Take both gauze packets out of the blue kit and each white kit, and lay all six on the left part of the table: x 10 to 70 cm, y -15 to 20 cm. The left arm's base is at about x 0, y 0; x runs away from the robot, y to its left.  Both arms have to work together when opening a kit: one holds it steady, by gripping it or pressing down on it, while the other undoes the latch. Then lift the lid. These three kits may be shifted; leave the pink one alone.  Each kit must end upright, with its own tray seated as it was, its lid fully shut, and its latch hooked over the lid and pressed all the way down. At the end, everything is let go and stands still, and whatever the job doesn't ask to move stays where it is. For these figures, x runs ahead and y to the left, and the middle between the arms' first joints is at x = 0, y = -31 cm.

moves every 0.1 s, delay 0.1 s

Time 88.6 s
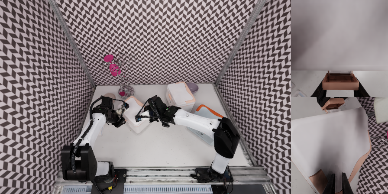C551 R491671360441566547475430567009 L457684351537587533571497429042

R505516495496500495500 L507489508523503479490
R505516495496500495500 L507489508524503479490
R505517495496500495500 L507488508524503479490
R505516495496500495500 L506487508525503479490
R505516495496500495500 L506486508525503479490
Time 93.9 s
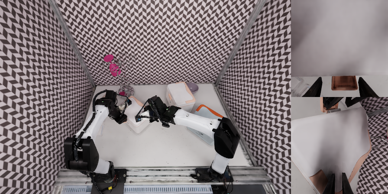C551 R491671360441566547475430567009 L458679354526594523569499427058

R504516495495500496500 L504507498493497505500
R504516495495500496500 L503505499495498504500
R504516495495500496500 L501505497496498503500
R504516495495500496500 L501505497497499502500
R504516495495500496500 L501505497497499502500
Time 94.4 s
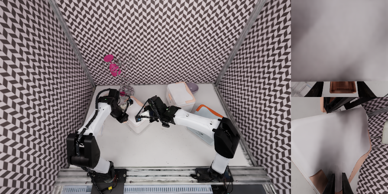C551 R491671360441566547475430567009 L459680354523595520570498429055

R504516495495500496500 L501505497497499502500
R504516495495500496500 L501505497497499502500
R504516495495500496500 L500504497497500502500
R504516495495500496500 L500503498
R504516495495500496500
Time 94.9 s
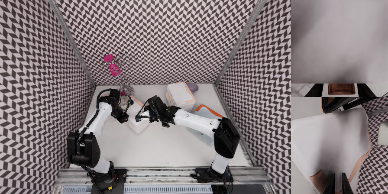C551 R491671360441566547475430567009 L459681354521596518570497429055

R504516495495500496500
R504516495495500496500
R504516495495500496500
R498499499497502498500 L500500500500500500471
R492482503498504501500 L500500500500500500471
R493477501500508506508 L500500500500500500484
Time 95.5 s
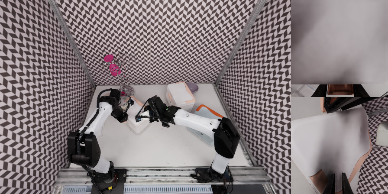C551 R491671360442567546474432568009 L459681353521596517570497429036

R495473501503511511508
R499471499507515517515
R503470495510516521511
R505467495512518524516 L500500501500500500506
R505467497512519525511
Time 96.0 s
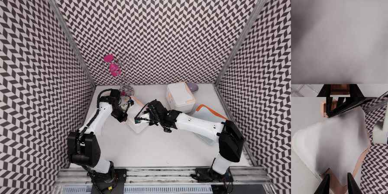C551 R493671355443563552487430570028 L459681353521596517570497429030

R503461501513520527516
R499440508518522533510
R501433509520522535515
R500426510521523538510
R501423509522523539516
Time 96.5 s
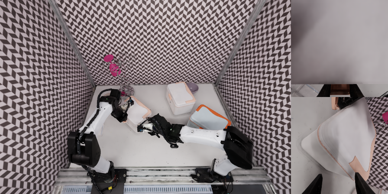C551 R497678346447555564505426567052 L459681353521596517570497429030

R502422508522523540511
R501426511518519535506
R501429515515514531500
R500432518513511527500
R500437515511508524500
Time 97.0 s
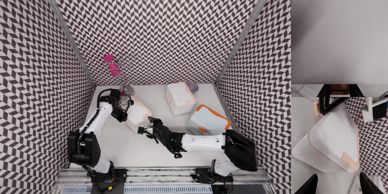C551 R498673344450538578527421556065 L459681353521596517570497429030

R500442513510507521500
R499444512509506520500
R498449511509505518500
R496459509507504515500
R494469506505502512500
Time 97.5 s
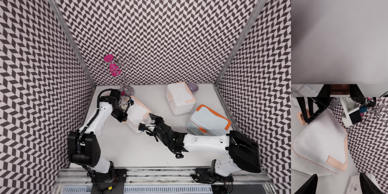C551 R499665346450528582538422550065 L459681353521596517570497429030

R495478504504501509500
R497487502503500506500
R498493501501499503500
R499498500
hold
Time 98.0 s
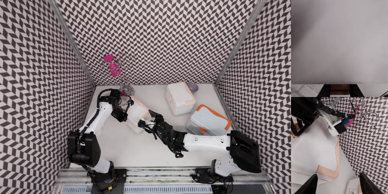C551 R498658347449520584546424546065 L459681353521596517570497429030

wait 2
R499501500 L499494500501500499500
R499501501 L499489499
L501479500503500497500
R499501501 L503469501504500496500
R499503501 L506460504506500494500
R500503502 L508454506507500493500
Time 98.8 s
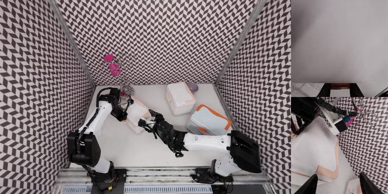C551 R498658347449519584547424546065 L459677354521596517570497429031

R500503502 L512452509508500491500
R499503502 L514456509507500491500
R499504501 L512467507506500492500
R499504500 L512474507504500493500
R499505500 L512478506504500494500
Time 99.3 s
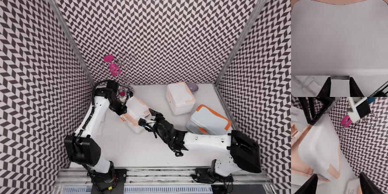C551 R498657348449519584547425546065 L461664357525594523570498429031

R499506501 L513477508504500494500
R499505501 L513477507505500493500
R499505501 L512480506505500493500
R499505500 L512482505505501494500
R499506500 L512482506505501494500
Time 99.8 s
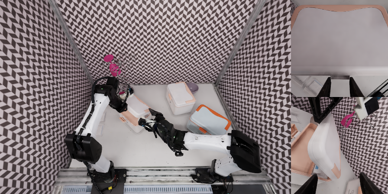C551 R498657348449519584547425546065 L463660359526594524571498430031

R499506500 L513482507505501494500
R499506500 L513481507506501493500
R499505500 L514481507506501493500
R499504500 L513482507506501493500
R499504500 L512483506506501493500
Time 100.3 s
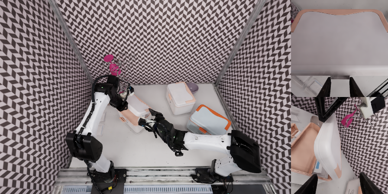C551 R498657348449520584547425546065 L464658360527593524571498430031

R499503500 L511485505505501494500
L511486504505501494500
L511487504505501494500
L510488504505501494500
L510488504505501494500
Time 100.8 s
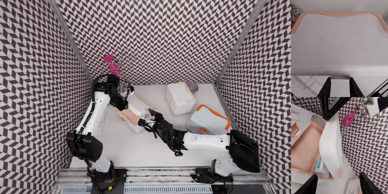C551 R498658348449520584546424546065 L464657361528593525571498430031

L509489503504501495500
L507490502504501496500
L504493500503501497500
L502495499
L500497498
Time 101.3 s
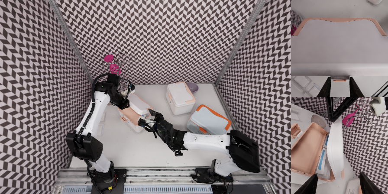C551 R498658348449520584546424546065 L467655362532591528571497429031

L499498497
L498500497
L497502498
L497503498
L497505498
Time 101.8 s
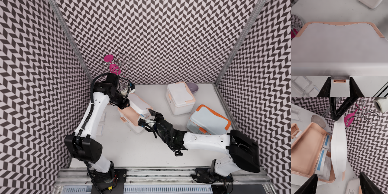C551 R498658348449520584546424546065 L468653362534589530570497429031

L497505498
L497505498
L497505498
L497505498
L497504499
L497504498
L497504498
L497504498
L497503499
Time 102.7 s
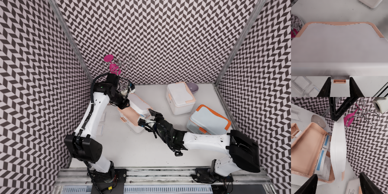C551 R498658348449520584546424546065 L468653362534589530570497429030

L498502499
L498502499
R490500511 L498502499
R480500522 L498502499
R478499524 L498502499
R485499518 L498502499
R491499511 L498502499
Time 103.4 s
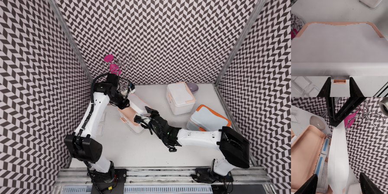C551 R492659354449520584546424546065 L467653362534589529570497429030

R495499506501500499483 L499502499
R497500504500500499483 L499501499
R500501502500500499490 L499501499
R501501502
R501502502
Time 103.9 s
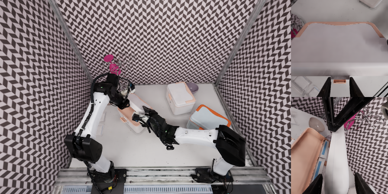C551 R490658356449520584546424546049 L467653362534589529570497429030

R501502502
R501501501500500499468 L500501499499500501517
R500501501500500499468 L500501500499500500517
R500501500500500500483 L501499502500500499511
R500501500500500500494 L503498505
R500501500500500500494 L504497505502501498500
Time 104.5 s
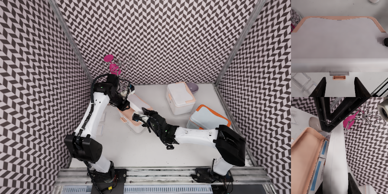C551 R490658356449520584546424546024 L466654360531591527571497429046

R500501500500500500494 L503498505
R500501500500500500504 L498496501501493498500
L493494496500485498500
R505496505494500506500 L492495492498478498500
R510491509488500512500 L491495489498473498500
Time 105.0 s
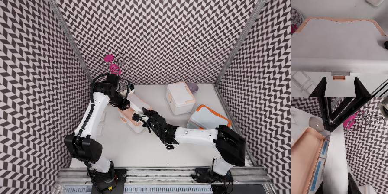C551 R490658356449520584546424546024 L466653361531591529575496434046

R515488514483500517500 L493499489497471499500
R519486514479500520500 L497503491496470499500
R520488513477500521500 L500506495496470499500
R521489512477500521500 L500508497496469499500
R521492513477500521500 L501509498497468500500
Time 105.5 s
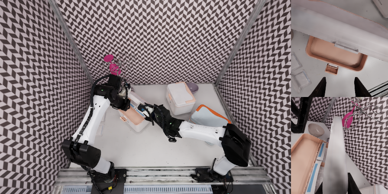C551 R495654363444524579559443558024 L467653358523592533592491461046

R522494512476500521500 L501509498497468500500
R522497512476500521500 L502510499497467500500
R522499512476500521500 L501511500497467500500
R522502511476499521500 L502514501496467500500
R521504511476499520500 L504517502496467501500
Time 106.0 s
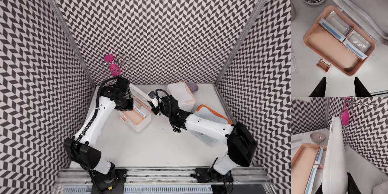C551 R502651371438527573570477568024 L470654358513592536599488494046

R521506510476499520500 L505518503495467501505
R520508510476499519500 L506517502496467501505
R518511509476498520500 L507515503497467501507
R516512509476498520500 L508514502497467501500
R509510504482498515500 L511516503497467502508
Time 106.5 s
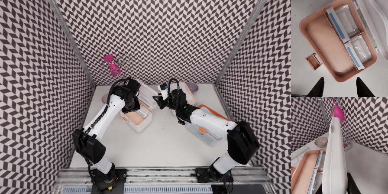C551 R512652379432529567572513568023 L476661360503595532595487529054

R502507499489498509500 L512518503496467502506
R498505495494498504500 L513521502496468503509
R498504494496498502500 L512521501496469503507
R498504494497498502500 L504515499497476504500
R497503494497498502500 L498516497497483505500
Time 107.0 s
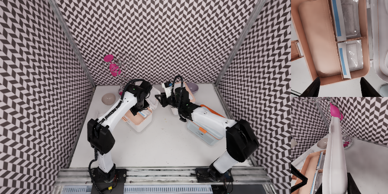C551 R515654381430529565571526565023 L486668363495596527579487560066

R497503494497498502500 L492517495497488507500
R497503495498498501500 L492518495497491507500
R497502495 L492521495496494508500
R498502495 L491522494496496508500
R498502496 L490521495496498509500
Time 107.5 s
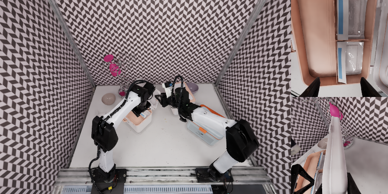C551 R515654381430530565571529564023 L487672363491597524571489569066

R498502496 L491519495496499508500
R499501497 L491518495497499508500
R499501498 L491519495497499508500
R500501498 L491517494497499508500
R500501498 L491513495497499507500
